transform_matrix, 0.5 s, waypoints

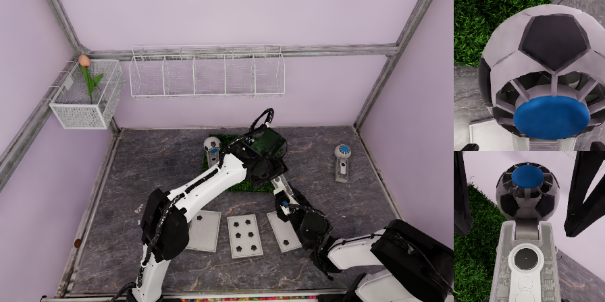R 319 -125 147, 97 25 -5, 24 -82 52, 47. L 357 -83 184, 38 -39 -84, 23 -83 50, 74. Camera -120 67 878, 64 -1 -77, -2 -100 -1
right matrix: -0.093 0.242 0.966 0.319 0.513 -0.820 0.255 -0.125 0.853 0.519 -0.048 0.147; gripper: 0.047
left matrix: 0.895 0.234 0.380 0.357 0.385 -0.835 -0.394 -0.083 0.225 0.499 -0.837 0.184; gripper: 0.074

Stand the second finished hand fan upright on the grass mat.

right matrix: -0.093 0.242 0.966 0.319 0.514 -0.819 0.255 -0.125 0.853 0.520 -0.049 0.146; gripper: 0.001
left matrix: 0.888 0.233 0.396 0.371 0.395 -0.827 -0.400 -0.098 0.234 0.511 -0.827 0.165; gripper: 0.073
